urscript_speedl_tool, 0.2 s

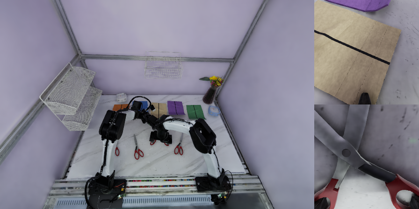R 58 853 407, 0 100 -5, 99 -1 -12, 94. L -12 851 617, 69 65 31, 41 -1 -91, 0. Camera 867, 3 74 67, 100 -4 0

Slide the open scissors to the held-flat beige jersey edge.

speedl(in_tool([0.041, -0.004, 0.000, 0.00, 0.01, -0.02]), a=5) # right
rq_move(1) # right
speedl(in_tool([0.000, 0.000, 0.000, 0.00, 0.00, 0.00]), a=5) # left
rq_move(255) # left
